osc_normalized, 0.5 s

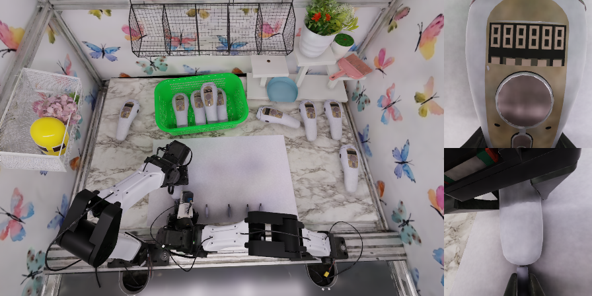R 160 182 20, 79 34 -52, 11 -90 -42, 9. L 260 191 33, 23 3 -97, 8 -100 -1, 53. Camera -39 40 894, 44 -3 -90, -3 -100 2

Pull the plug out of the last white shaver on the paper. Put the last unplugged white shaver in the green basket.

[-0.069, -0.002, 0.002, -0.003, -0.001, 0.000, 1.00, 0.000, 0.000, 0.000, 0.000, 0.000, 0.000, 0.74]
